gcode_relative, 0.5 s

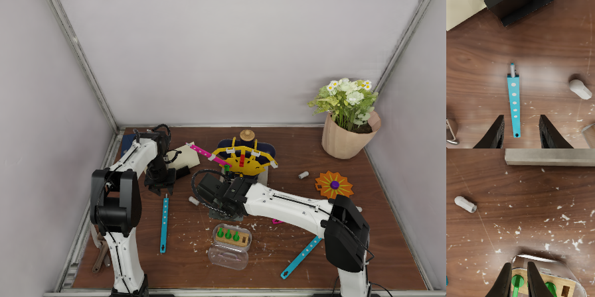R 261 54 106, 35 9 -93, -7 -99 -12, 19. L 354 270 72, -15 -4 -99, 8 -100 3, 40. Camera -126 46 885, 65 1 -76, 0 -100 -2

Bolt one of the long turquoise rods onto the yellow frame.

T1 G91 G1 X-28.5 Y-10.4 Z9.7 A-1.1 B10.0 C-5.5 S19.1
T2 G91 G1 X-0.1 Y0.3 Z-0.2 A-0.2 B0.0 C0.1 S39.7
